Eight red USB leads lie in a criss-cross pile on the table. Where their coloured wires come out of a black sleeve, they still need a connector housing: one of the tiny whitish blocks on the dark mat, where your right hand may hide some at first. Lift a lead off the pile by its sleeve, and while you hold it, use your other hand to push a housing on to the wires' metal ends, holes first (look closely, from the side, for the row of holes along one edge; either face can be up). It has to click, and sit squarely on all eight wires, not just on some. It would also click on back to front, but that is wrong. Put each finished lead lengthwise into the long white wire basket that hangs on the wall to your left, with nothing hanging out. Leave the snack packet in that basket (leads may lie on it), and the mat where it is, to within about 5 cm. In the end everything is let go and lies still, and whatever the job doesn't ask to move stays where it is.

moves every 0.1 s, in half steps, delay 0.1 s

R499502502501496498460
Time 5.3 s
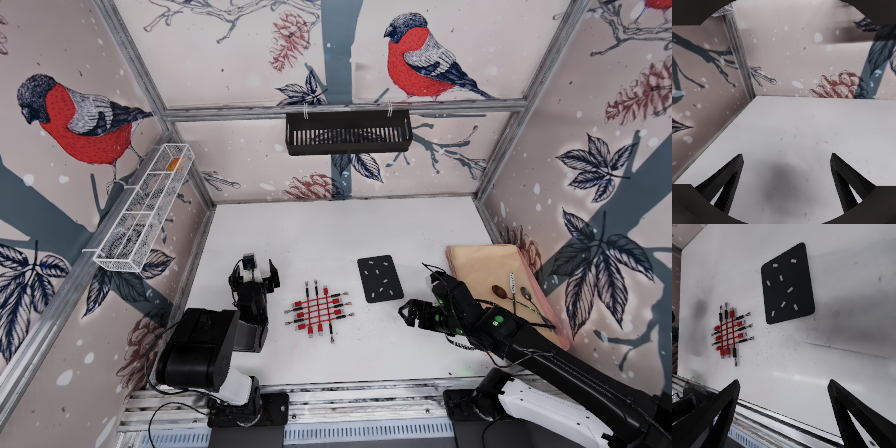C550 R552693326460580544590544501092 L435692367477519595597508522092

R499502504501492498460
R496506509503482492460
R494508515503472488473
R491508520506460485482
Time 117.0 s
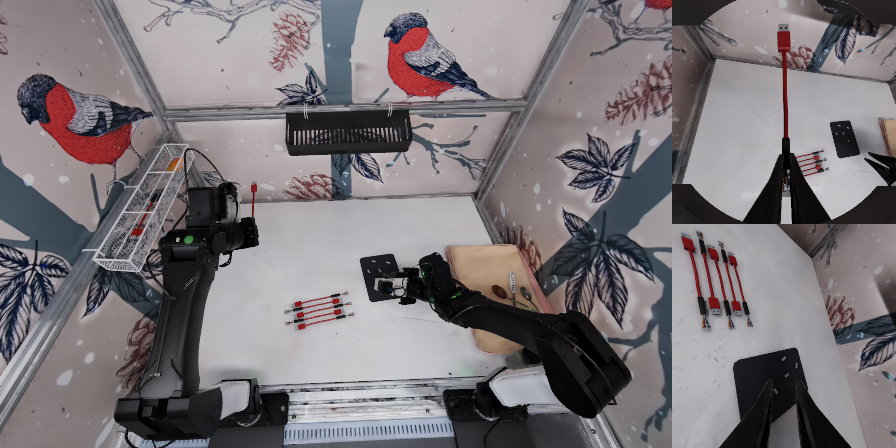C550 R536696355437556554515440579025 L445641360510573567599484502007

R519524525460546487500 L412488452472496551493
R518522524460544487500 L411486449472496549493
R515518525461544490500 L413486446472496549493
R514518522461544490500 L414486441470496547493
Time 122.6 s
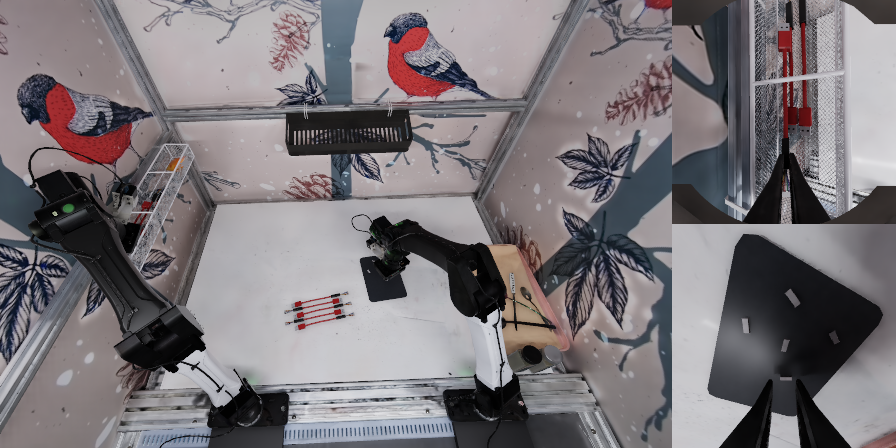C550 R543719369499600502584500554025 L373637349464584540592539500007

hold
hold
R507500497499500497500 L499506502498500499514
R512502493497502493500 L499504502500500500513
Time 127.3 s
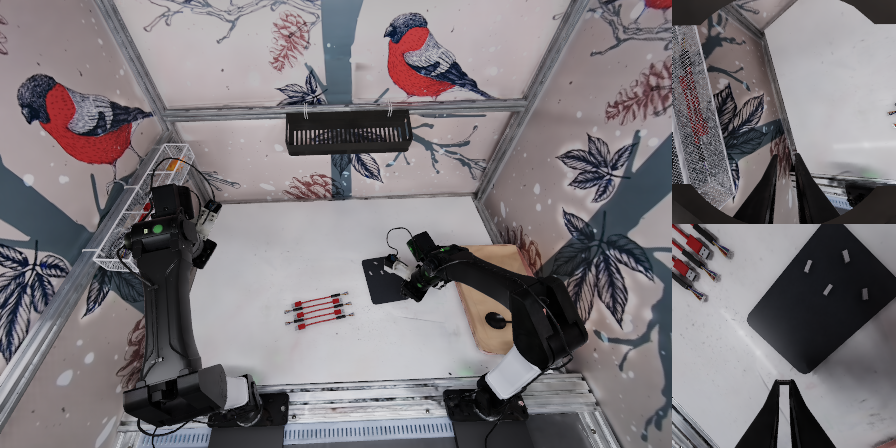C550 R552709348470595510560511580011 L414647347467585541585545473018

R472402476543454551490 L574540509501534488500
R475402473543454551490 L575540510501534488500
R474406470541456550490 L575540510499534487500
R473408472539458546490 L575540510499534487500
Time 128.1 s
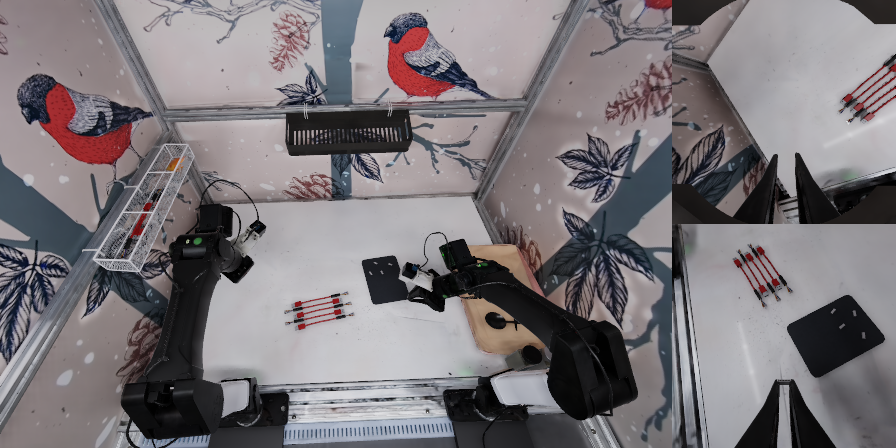C550 R552696339439578513531508595012 L437665348493591540577530444018

R479450498519490518490 L576542509500536486500
R481452499518492517490 L578542510500536486500
R481450504519492515490 L580542511498536484496
R482452505519494515490 L580544511498536484500
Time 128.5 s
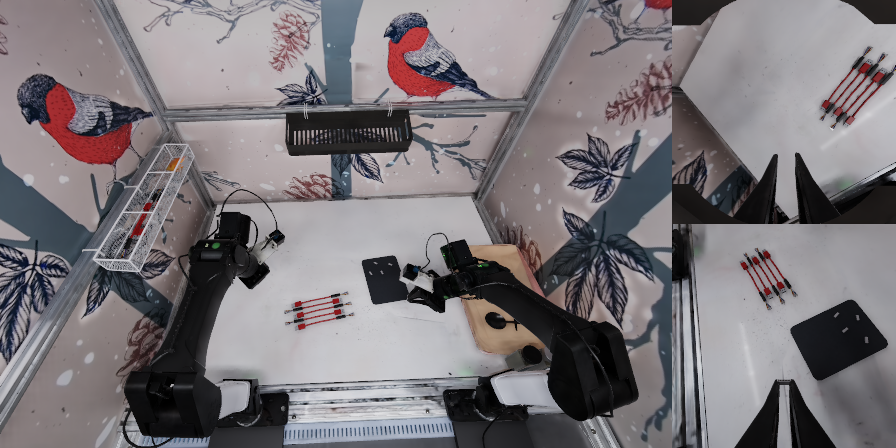C550 R552696339437577512528508596012 L448673349506593537569523431018

R485456504517494514490 L579552512496534485500
R488468507513496509490 L578556510494536484500
R492484504508498506490 L580554511494536484500
R497496505 L580552511495536482500
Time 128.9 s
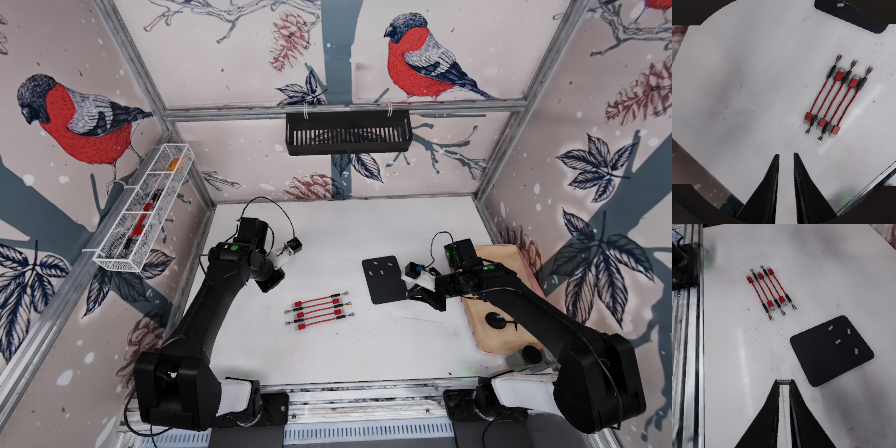C550 R550690339433572515525503597012 L459682349519593532559515421015

R499498504 L581552509497536483500
L582552507495536482500
L582552507495536482500
L582552507495536482500
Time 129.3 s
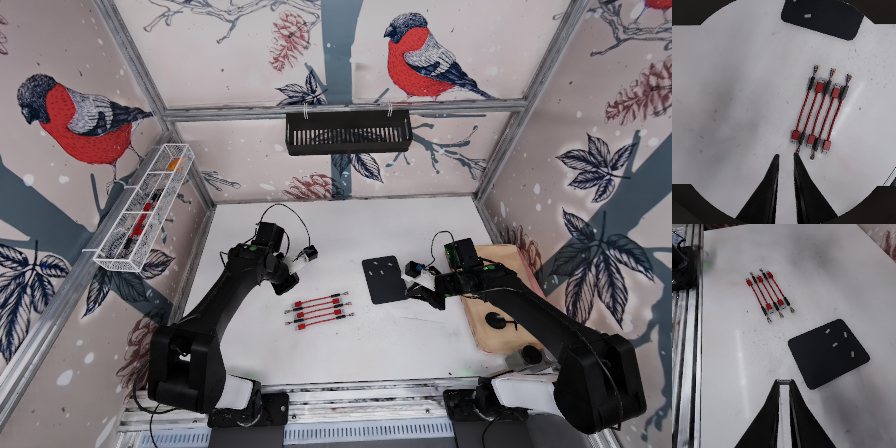C550 R550690339432571517525501597012 L470691350530592524547508412015

L581554505495538482500
R501504498 L580552504495536482500
R501504498 L559534502497528486500
L550530501498522489500
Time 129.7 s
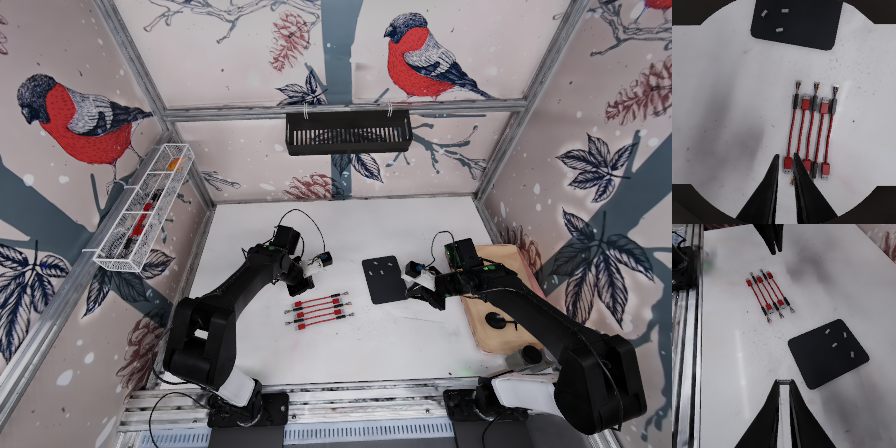C550 R550690339432571517525501597012 L481700351539591515533502406015

L544528499498520489500
L543534498497518491500
L535530495496516492500
L528526495496512495500
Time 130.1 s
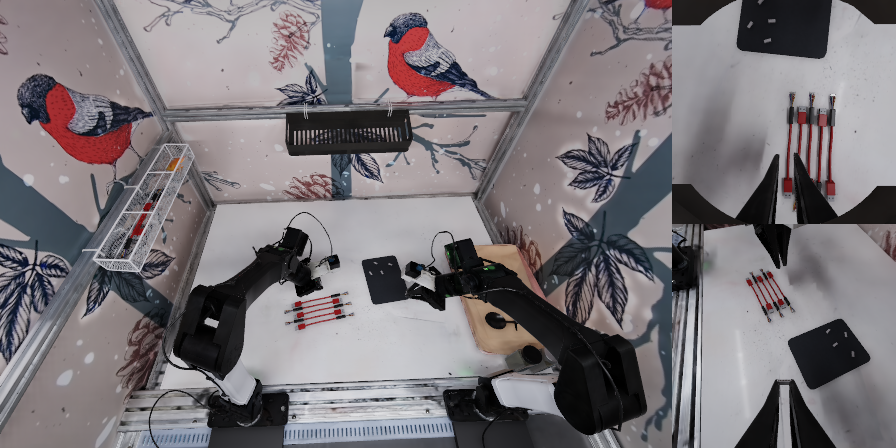C550 R550690339432571516525502597012 L487704352544589512526500403015

L525520495498510496500
L522522496498508496500
L520522492496508495500
L517524492495506497500
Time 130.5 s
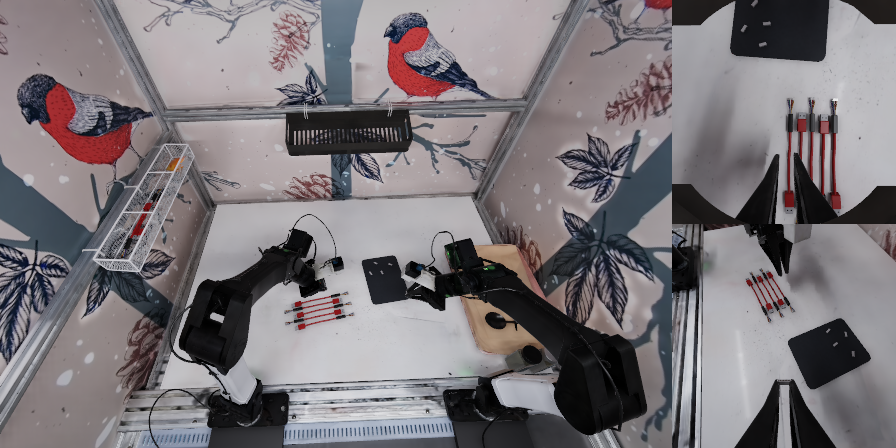C550 R550690339432571516525502597012 L490707353545589511523501403015

L516518491495506497500
L516518491497506498500
L516520491495506497500
L514518490494504498500
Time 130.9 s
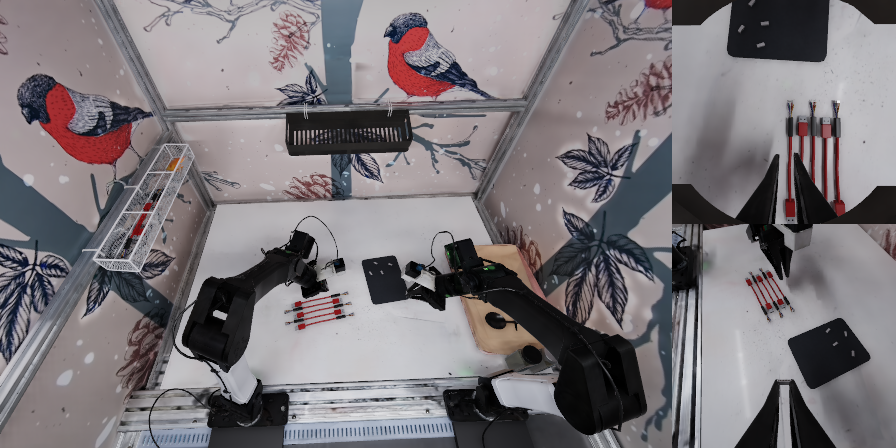C550 R550690339432571517525502597012 L491709353546588511522501402015

L511516491494504498500
L508510488494504498500
L507508490494504498500
L506508487494504498500
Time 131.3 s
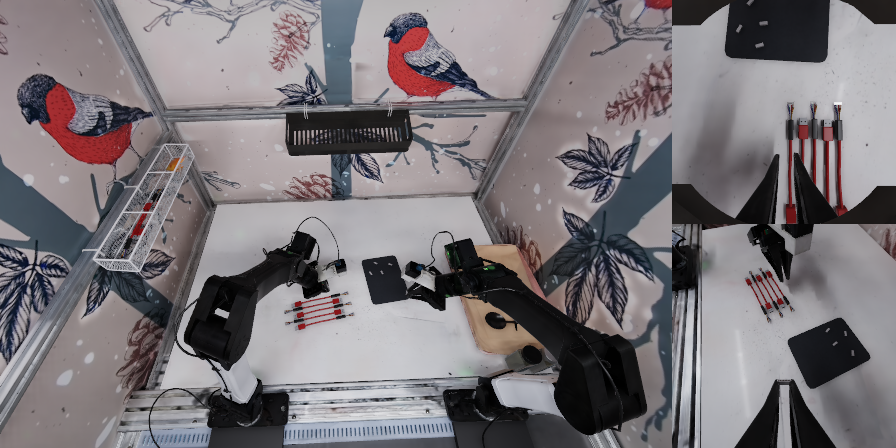C550 R550690339432572517526502597012 L492710354546588511522501402015

L506508487494504498500
L505508489496502499500
L504506491
L502504494
hold
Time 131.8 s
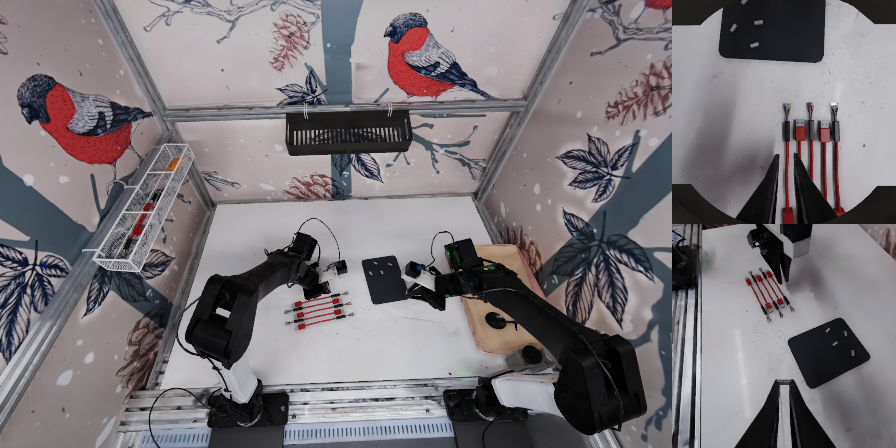C550 R550690339432572517526502597012 L493711353547588509521499402015

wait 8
L508506503
L516514508504500498500
L529526515508500496500
L536532522511500495500
L535528524512498493500
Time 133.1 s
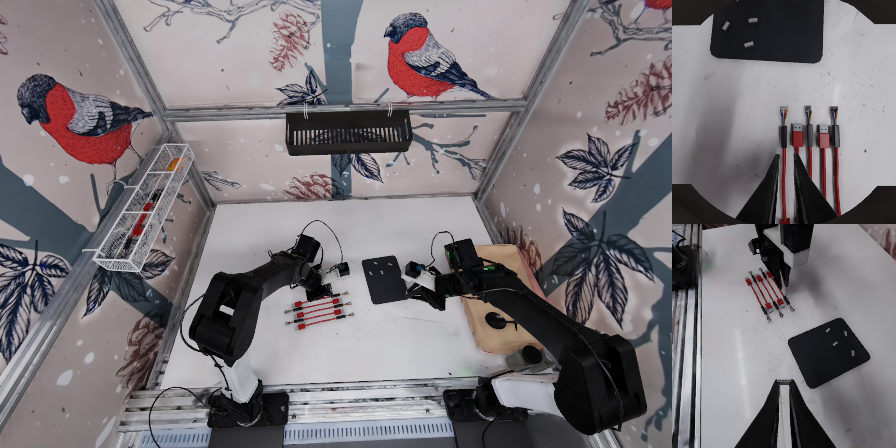C550 R550690339432572517525502597012 L495714352547588508520498402015

L528522526511498495500
L520518523509498497500
L514516522508498498500
L509516516506498499500
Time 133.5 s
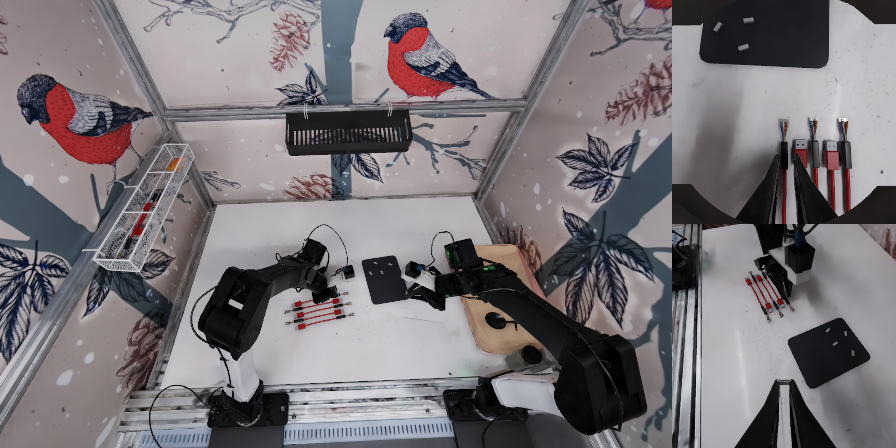C550 R550690339432572517525502597012 L499719353549587509520499402015

L504514512
L499516509502498501500
L498514506
L498514506
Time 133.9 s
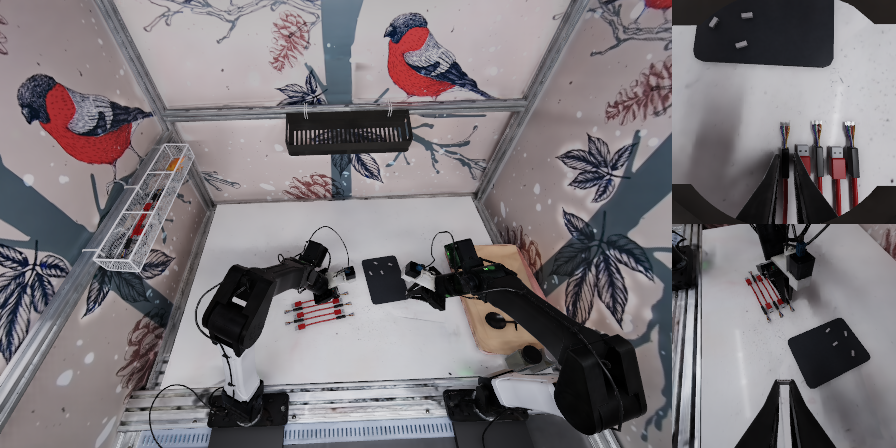C550 R550690339432572517525502597012 L500721353549587509520499402015

L500512507502498501500
L500508507
L500506507
L499504509
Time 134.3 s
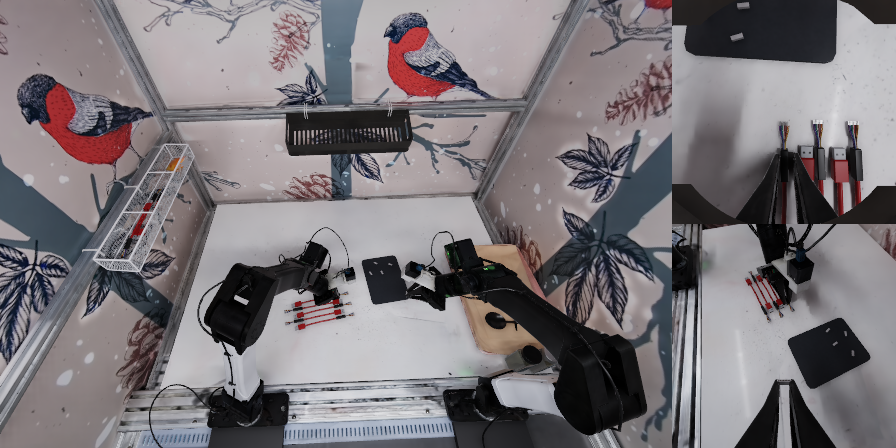C550 R550690339432572517525502597012 L500722353548587508521497402015

L499504509
L500504507
L498502506
L497504505
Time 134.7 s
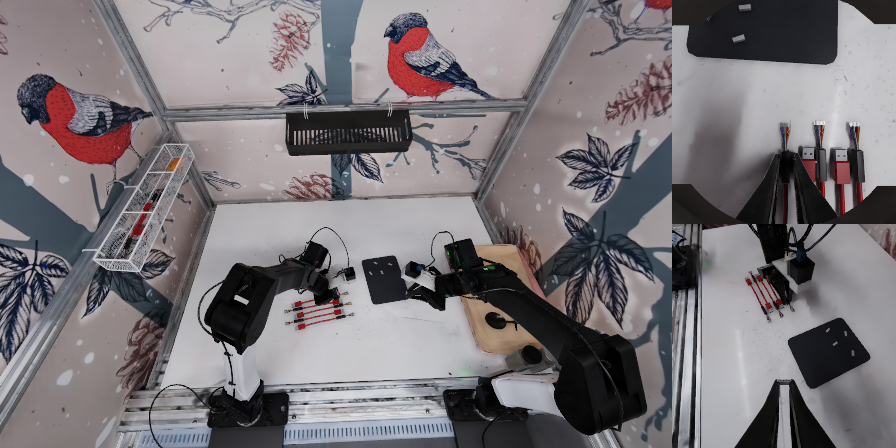C550 R550690339432572517525502597012 L500722354549587509521498402015

L498504503
L496502502
L497502501
L496502499
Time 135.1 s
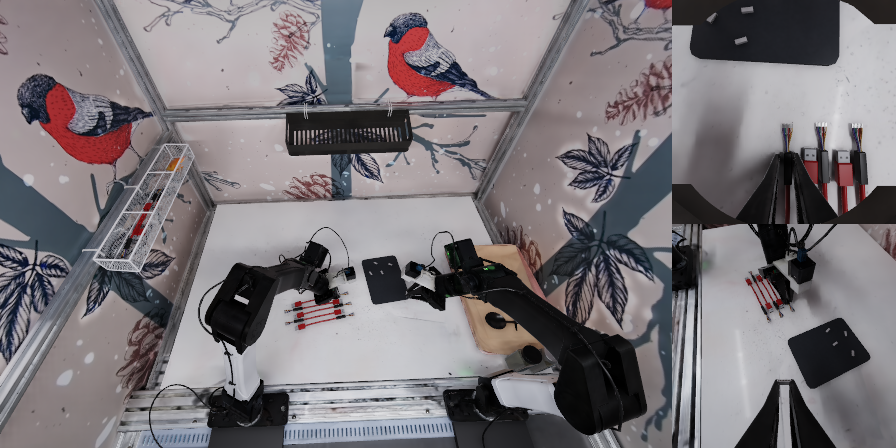C550 R550690339432572517525502597012 L500722354549587509521499402015

L496502499
L496502499
L496502499
L497502501
L496502499
L497502501
L497502501501500503484
L498502499499500502484
L499502494497500501494
L499502494497502501494
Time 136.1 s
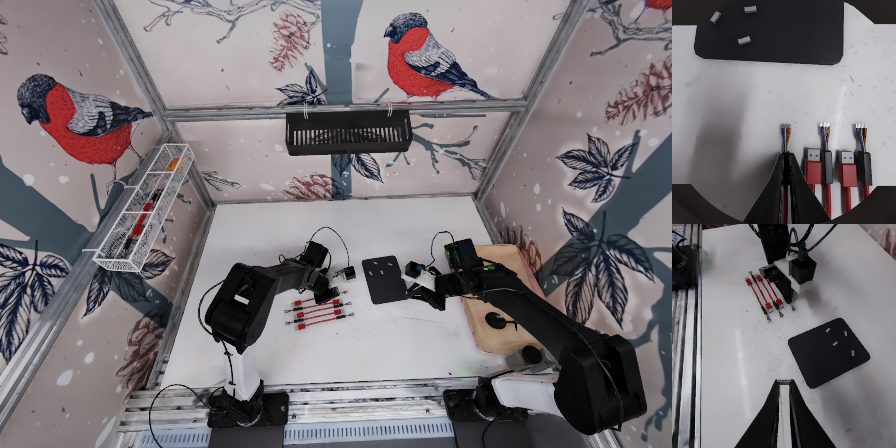C550 R550690339432572517525502597012 L500723355548587511521500402007

L499502494497500501494
L499502494
L499502494
L499498494
L499494494
L499480497
L499466497
R500498500502498501490 L501446496497500498494
R499498502506496502490 L504426498499498494494
R495496504517490504490 L512412501496492485494
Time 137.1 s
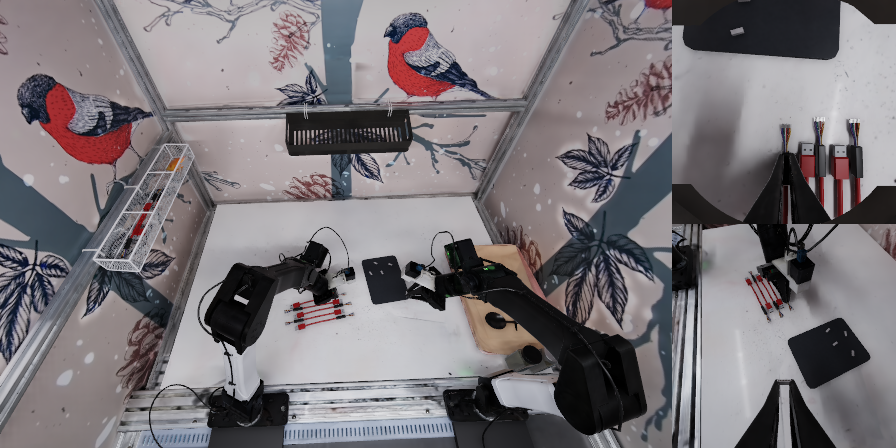C550 R550690339432572517525502597012 L498722352546589506521496402007

R489492505526486508490 L522402507498486474494
R484488509537480510490 L532404507493478464494
R479482513544476513490 L538410501487474455494
R475478515549474517490 L538416497483470450494
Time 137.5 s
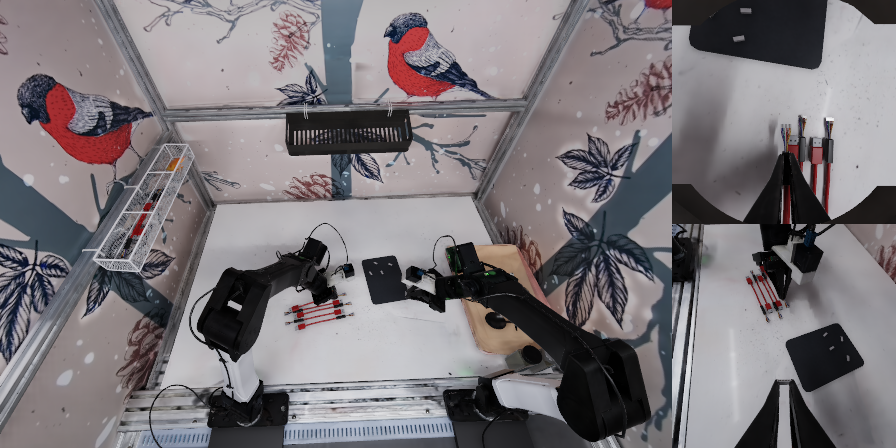C550 R549690339430569520520492598012 L499716350549587503528488405007

R474476516553472519490 L534422492482470449494
R474472516554472517490 L536422490481470446494
R473468518555470518490 L538418497484470445494
R475468519555472518490 L540414501485468444494
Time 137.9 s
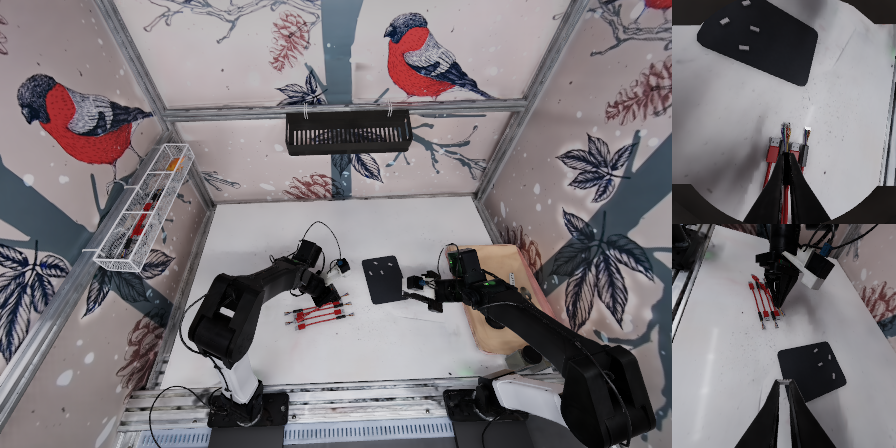C550 R547690340424559526510472595012 L501711346561579500540469414007

R476468518557470519490 L539412503488468443494
R477468516557472519490 L539410503488468443494
R477468516558472518490 L538408504488470443494
R479470517556472517490 L539406507489470442494
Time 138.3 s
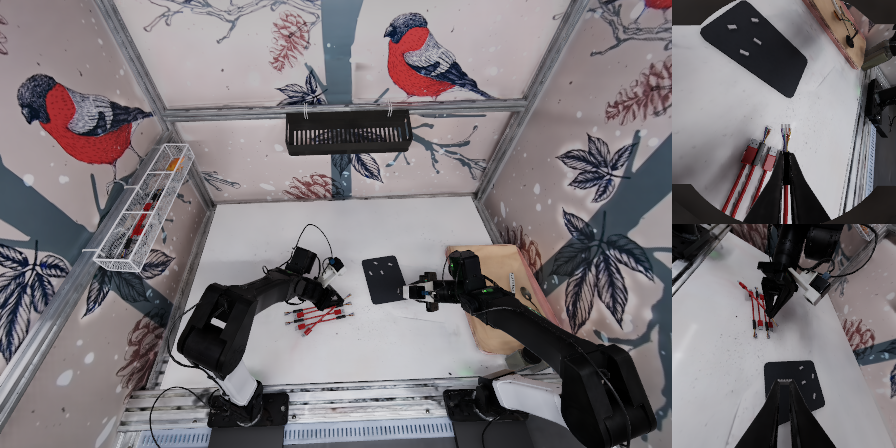C550 R544687341416547528501450587012 L504707342574568502549449429007

R479472517556472517490 L537404506491470443493
R480474515555472516490 L535402505491470443493
R481476514555472516490 L537398506491472443494
R481474514556472517490 L537396506493472442493
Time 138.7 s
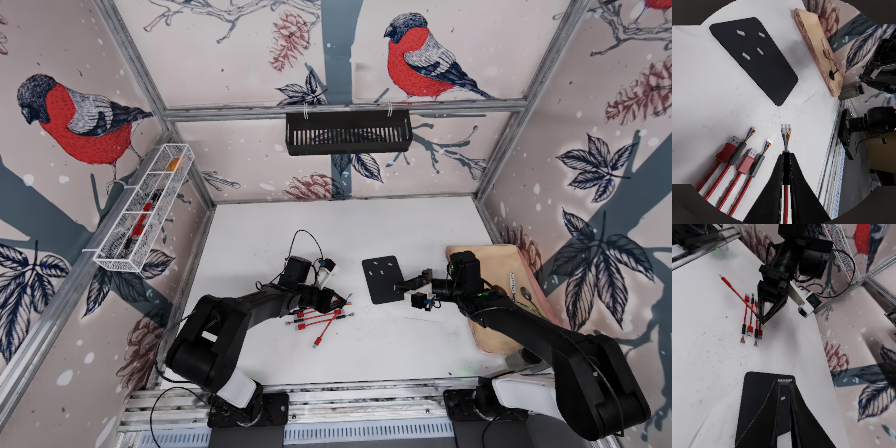C550 R541685343410534527495431572012 L505704339583555510551432448007

R482476512556472517490 L538396501493474442493
R483476510556472517490 L537394499495474443493
R483474510556474517490 L536390500495472443493
R484474509556474517490 L534388504497470444493
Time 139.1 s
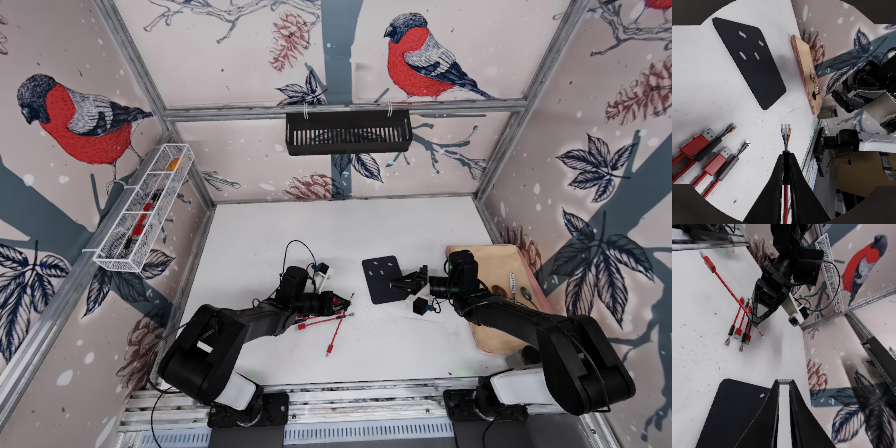C550 R538684345405522521492415553012 L508700336589541518545417468007

R486474507556474517490 L528388505498468446493
R486476507556474517490 L525386505498466446493
R486474507556474517490 L523386506499464444493
R481474506555476516490 L521384505498464443494
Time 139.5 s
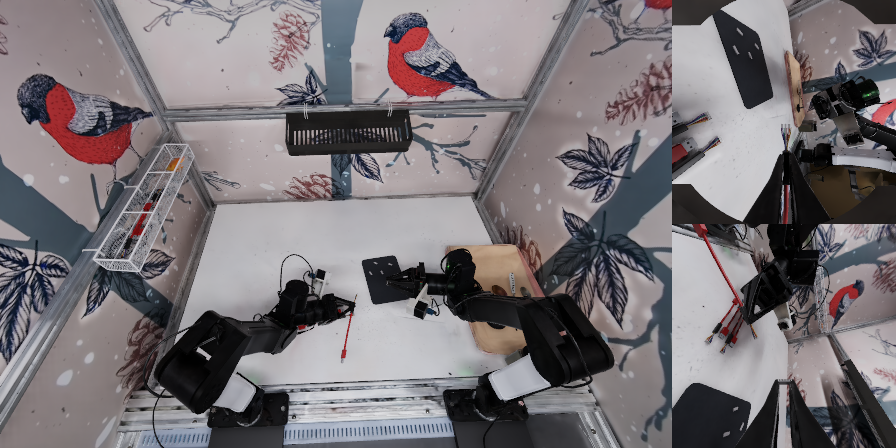C550 R535682346401511513494405532012 L512695334591529529534407486007

R476470508553478514490 L517386504496464442494
R464470510545484512490 L514386505498466446493
R458474508535488509490 L510390507502470451493
R462482506523492506490 L506398509506474456494
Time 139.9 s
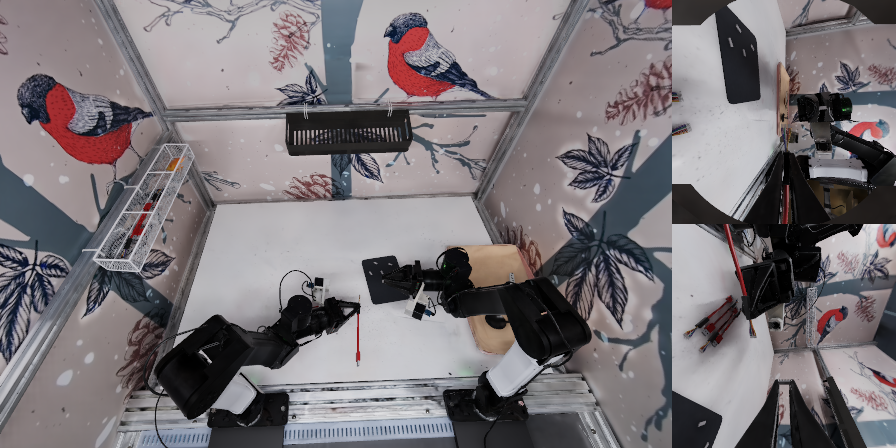C550 R531680346400503505498401512012 L515691331589519540521402501007

R469490510515498503490 L500410510510480463494
R474494514509502501490 L497420508513486470494
R477498516506504502490 L499424504516492472494
R479502520504506501490 L502424501518494474494
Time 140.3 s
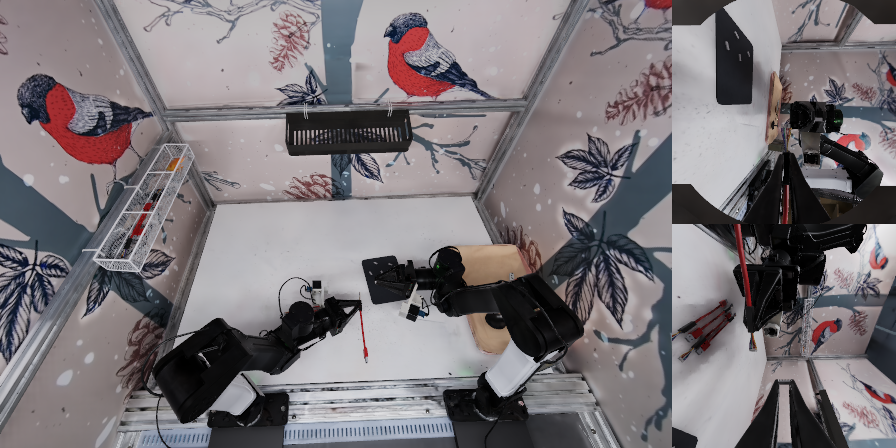C550 R526678344400501499499400504012 L515688332586515549513401507007

R480504523502506501490 L504426498517496475494
R478502521502508501490 L503430499517498478494
R478500521502508501490 L501432498516500480493
R485500521502508501490 L501432498518502481493
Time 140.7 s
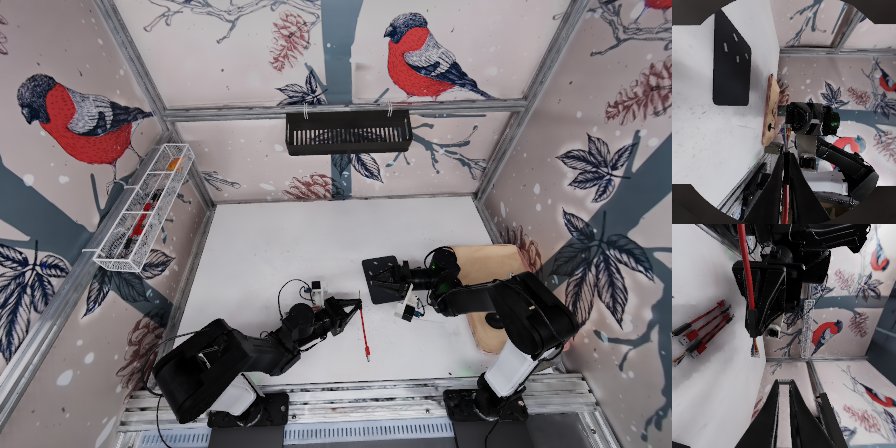C550 R523679344400501499499400504012 L515687332585513551510401508007

R491500523502508501490 L501432498518502481494
R496500524502506501490 L503440499517502482494
R495502521500506500490 L503456499515502486493
R496502519500506500490 L503470499510500490493
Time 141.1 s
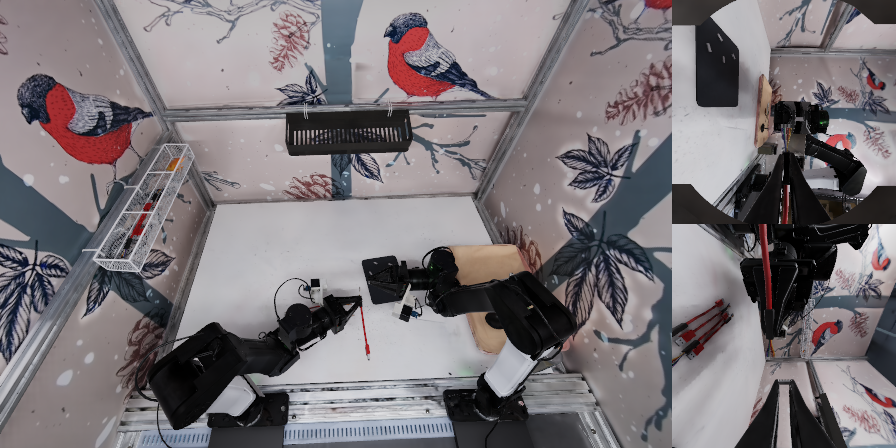C550 R522678344400501499499400503012 L515681332586506551505400504007

R496502519 L502482501506500495493
R497502515 L500494500
R499502512
R499500504
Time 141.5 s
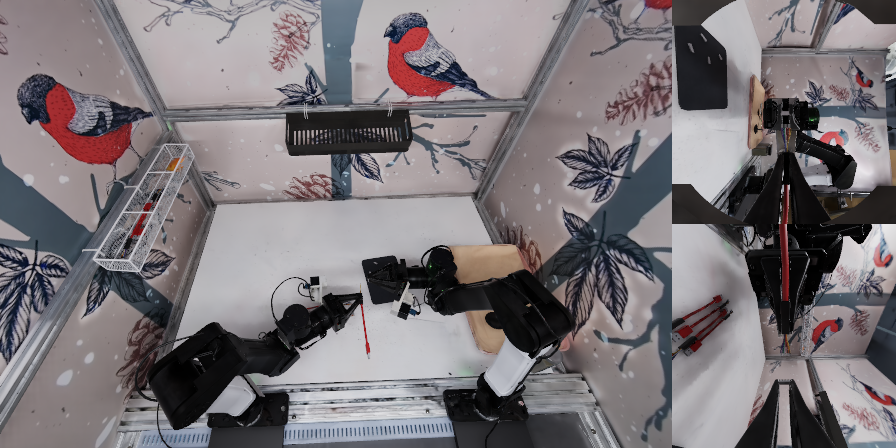C550 R522679346400501501499400503012 L515678332586501552501400500007

hold
hold
hold
hold
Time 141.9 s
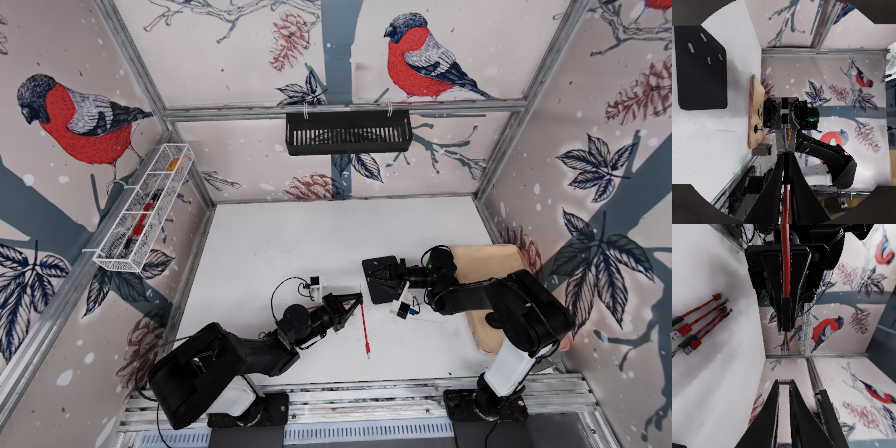C550 R522679347400501502499400503012 L515678332586501552501400500007

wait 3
R494500498
R486498495
R483498493
R480500494
R482500495
R483500496
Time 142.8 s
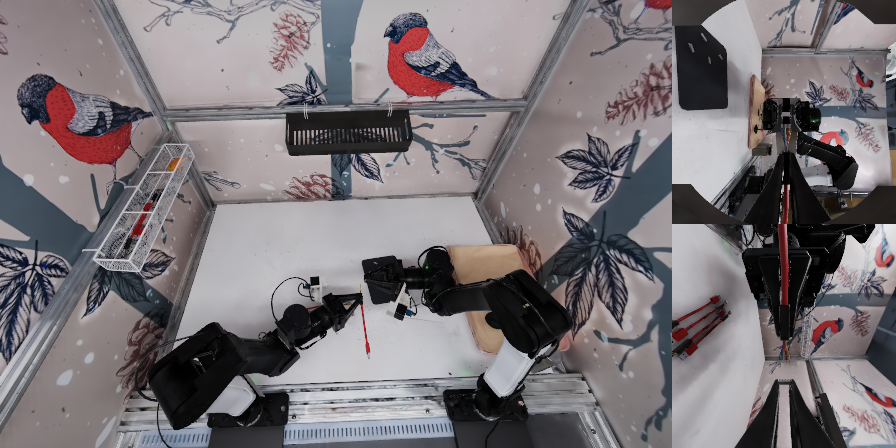C550 R519678345400501501499400503012 L515678332586501552501400500007

R488500499
R491502499
R492502497
R495502497
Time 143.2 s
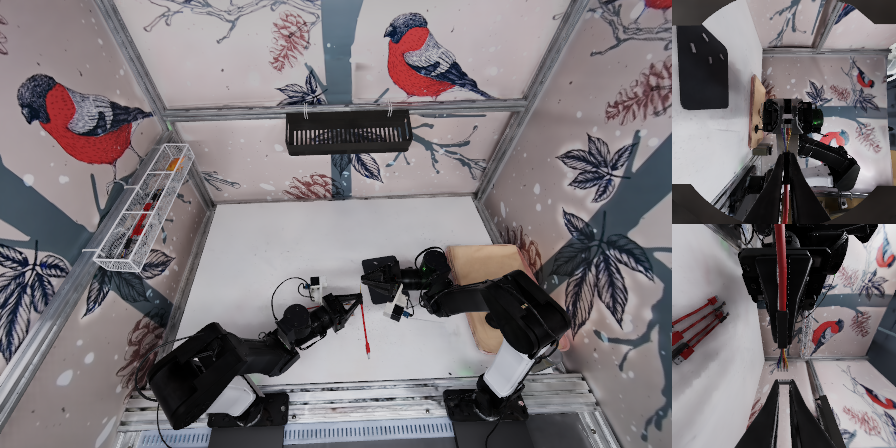C550 R517678345400501502499400502012 L515678332586501552501400500007

R497502498
hold
hold
hold
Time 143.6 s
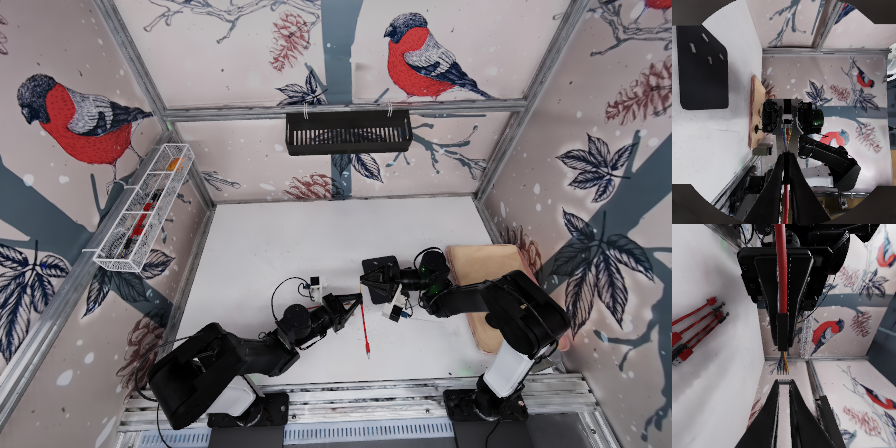C550 R516678345400501502499400503012 L515678332586501552501400500007

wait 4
L500500500507500505494
R501500498 L500500500513500509493
R502500494500496500490 L500500500512500508493
R501500488500492500490 L502500501508500506493
R501500484500490500490
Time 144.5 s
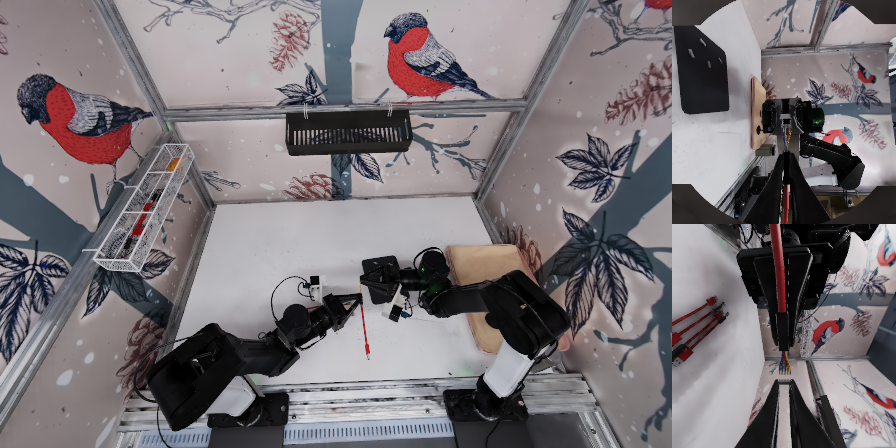C550 R516678345400501502499400503012 L515678332586501551504400496007

R502500479500488500490
R501500481500488500490
R501500484500490500490
R501500488500492500490
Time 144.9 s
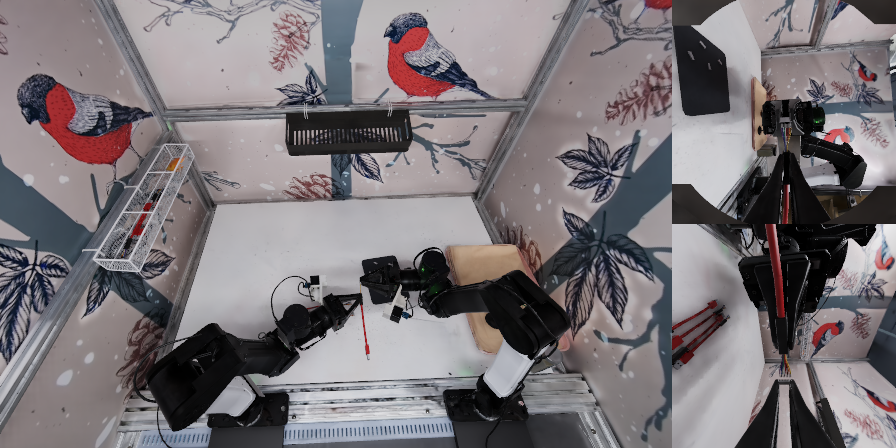C550 R516678344400501500499400503012 L515678332586501551505400494007

R502500489500494500490
R501500491
R501500491
R502500494
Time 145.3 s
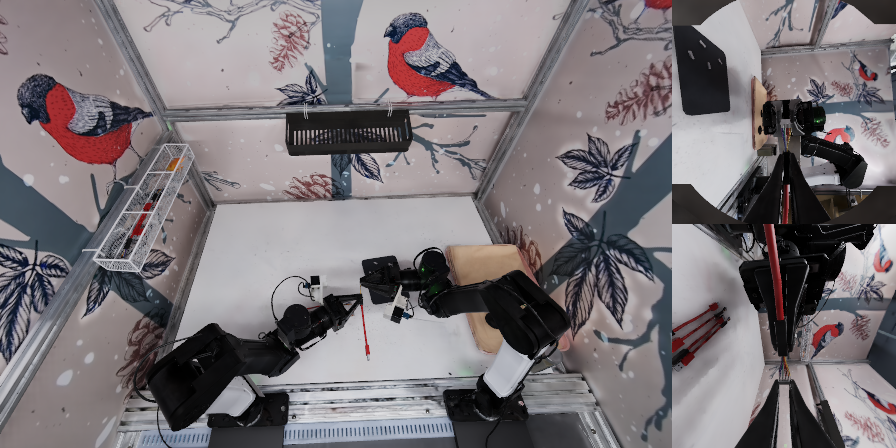C550 R516678343400501498499400503012 L515678332586502551505400494007

R502500494
R501500496
hold
hold
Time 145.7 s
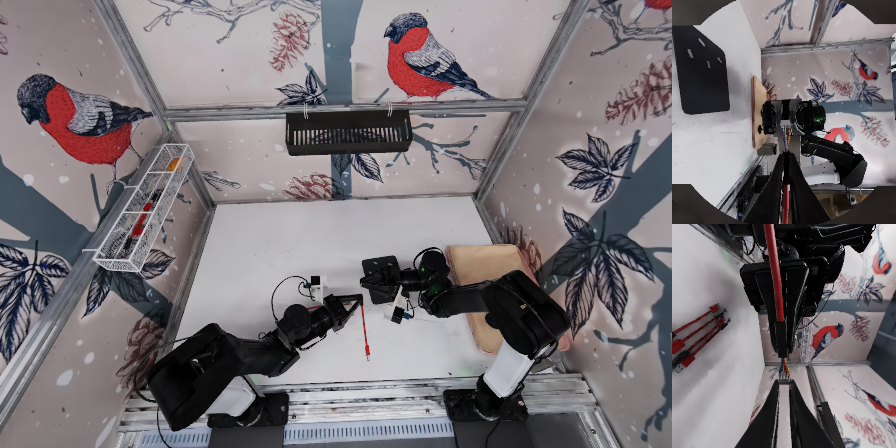C550 R516678342400501497499400503012 L516678332586502551505400494007

hold
R500504483498492499490 L492496516501492498494
R497506469498484499490 L484492528502486497494
R496508456497478498490 L478486536503480495493
R493508442497472498490 L473480547506474495493
R494510431497468498490 L465476558506466495493
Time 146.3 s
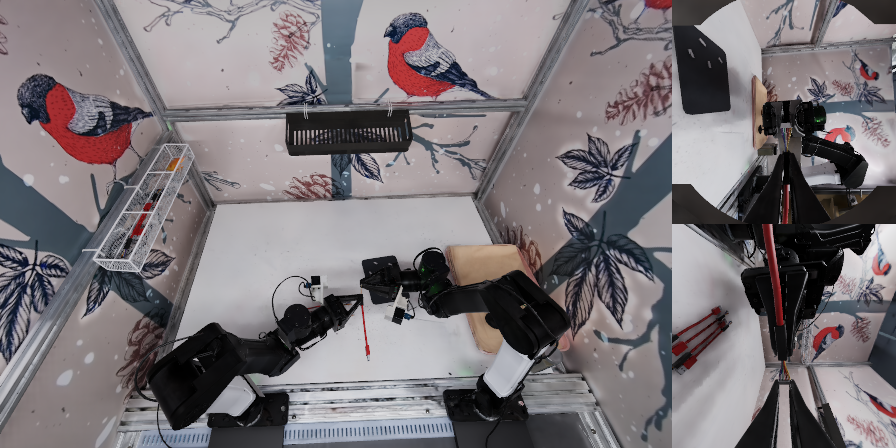C550 R516679342400501496499400504012 L516679332586502551506400495007

R491512417496460499490 L457470570507460493493
R493510418496462499490 L458470568507460493494
R492510419496462499490 L458470568507460493494
R492512419494462498490 L458470568507460493494
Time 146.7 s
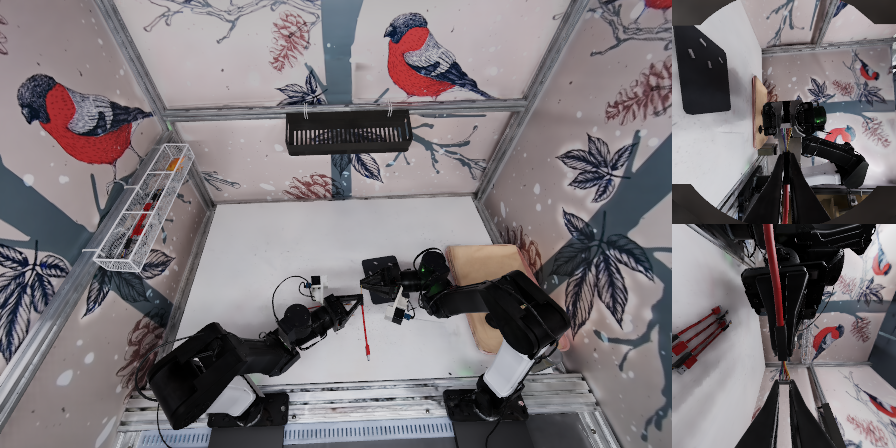C550 R516679342400501496499400503012 L516679332586502551506400495007

R492512419494462498490 L457470567507460493494
R494508438497470498490 L467476552506470495494
R495506451497476498490 L475480541506476495494
R497504462498482499490 L480484533503482495493
R497504462498482499490 L480482533505482496494
R496502471500484500490 L483486525503486495493
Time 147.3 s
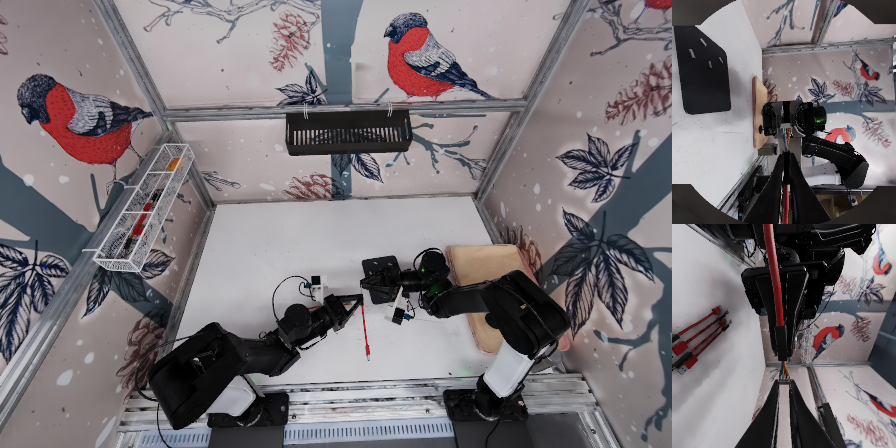C550 R517679342400501496499400503011 L516679332586502551506400495007

R497500476500488500490 L488488518503488495494
R498500482500492500490 L491490513502492497494
R498498489500494500490 L493490510502494497494
R499498494502496501490 L497492505502496497494
R500496500502500501490 L500494500501500498493
R501496503 L501496496
R501496503 L501496496
R499496502 L498496499
R499496502 L497496501
R499496502 L497496501
R499496502 L497496501
R499496502 L497496501
R499496502 L497496501
R499496502 L497496501
R499496502 L497496501
R499496502 L497496501
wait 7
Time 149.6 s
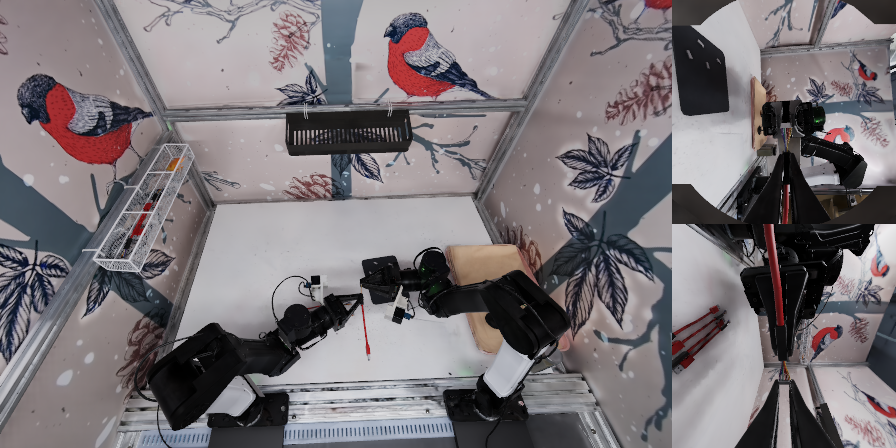C550 R516678342400500496499400502012 L516678332586501551505400494007

R502504501498502499515
R502504501498502499515
R502504501498502499512
R501504503 L502504497
R499504504 L503506495
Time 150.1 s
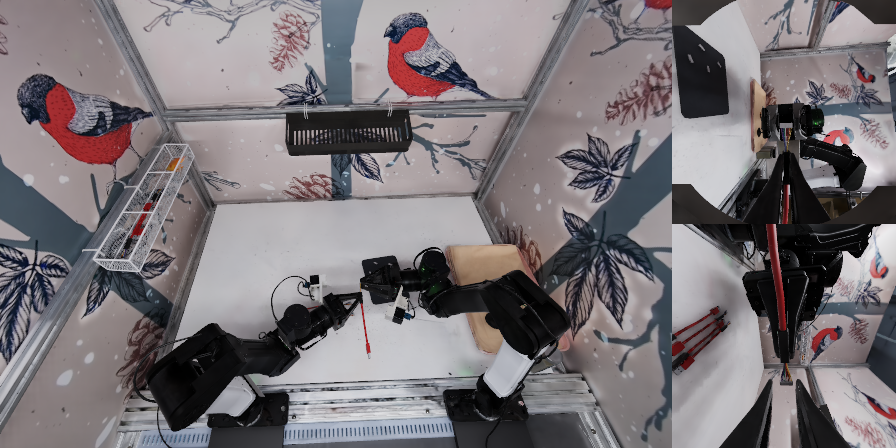C550 R516678342400500495499400503025 L515678333585501553505400494007

R499502504 L503506495
R499502504 L503506495
L502506497
R512500503 L502506497
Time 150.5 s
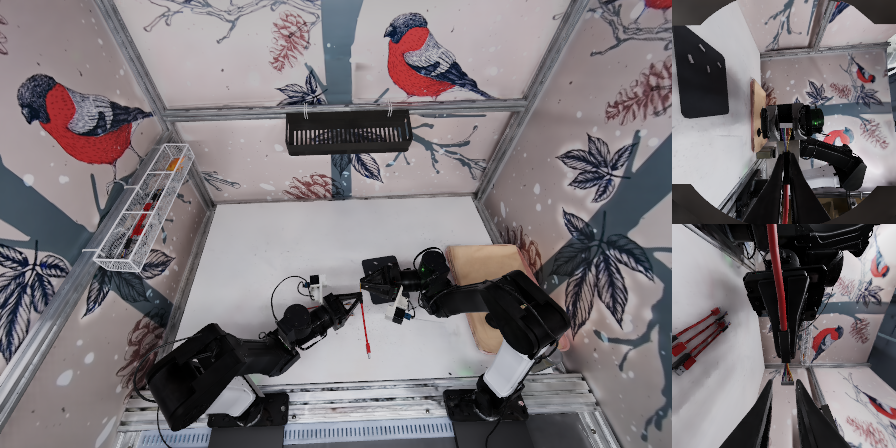C550 R516678342400501495499400503025 L515678333585501553505400494007

R525502502 L502504497
R549502502 L497500501499502504494
R568498500 L493498507500500507493
R565492496506498502500 L480488523502496516494
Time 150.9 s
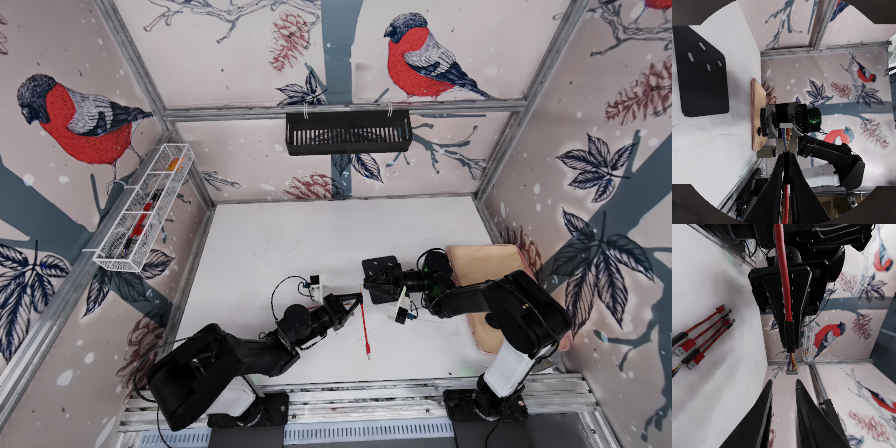C550 R521680343400502498498400506025 L515678332585502552505400494007

R551490489508494503500 L468476536506492523493
R528494488506492499500 L457466553508488534493
R514498490503494495500 L453466558507488543493
R504504501497502486500 L448478559502488550493
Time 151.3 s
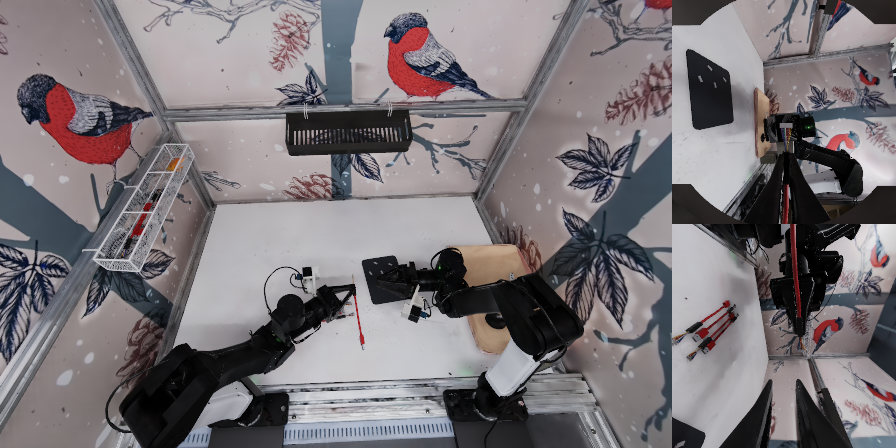C550 R528680344400502500498400506025 L510672338582506557513401491007

R502512511493508478500 L444492554497488554493
R500522524487514469500 L442500550495488557493
R501534534483520462500 L439496548496488555493
R501546534479524457500 L437486547499490555493
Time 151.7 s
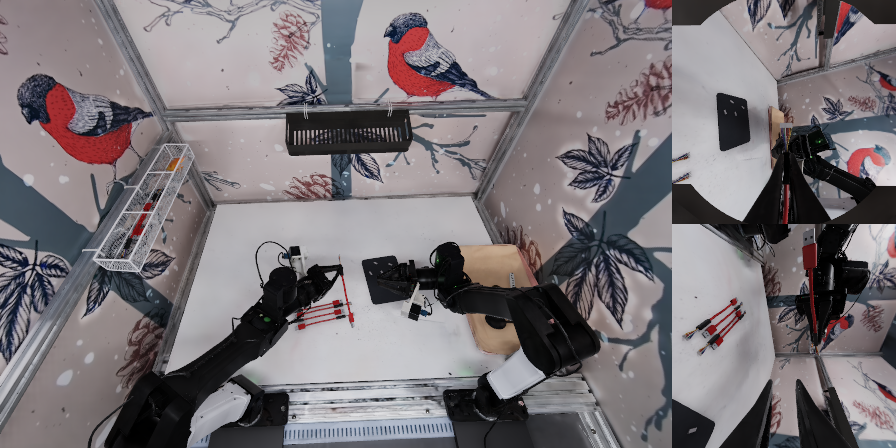C550 R528680346401511503489401510025 L501666348574521564535407491007

R501552530477524453500 L432480546500488553493
R502552528475524451500 L431478545500488553493
R505548532477526453500 L430482546497488554493
R505544532477526453500 L427486547496486555493
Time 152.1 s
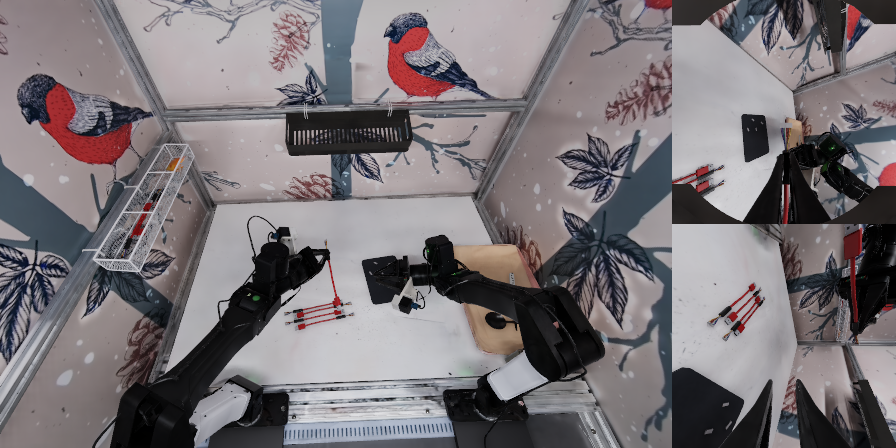C550 R528686351406533512470407524025 L492660357563535569555417492007

R507546532477526453500 L422482546496484555493
R506548533475526451500 L421478545499484555493
R509554533473526450500 L416476545499484555493
R510556531471526451500 L415476544499484555493
